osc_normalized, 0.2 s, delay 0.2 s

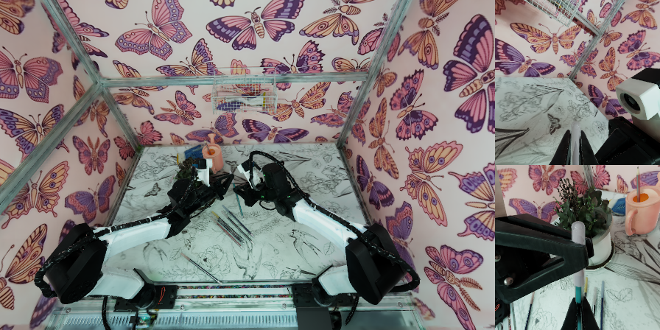R 305 -15 218, 39 82 -42, 76 -54 -36, 6. L 334 7 259, 67 -74 -3, -62 -58 53, 8. Camera -119 -64 864, 64 1 -77, -1 -100 -2

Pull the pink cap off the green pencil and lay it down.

[-0.003, 0.000, -0.002, 0.006, -0.005, -0.001, 1.00, 0.003, 0.003, 0.006, 0.004, -0.002, 0.001, 1.00]
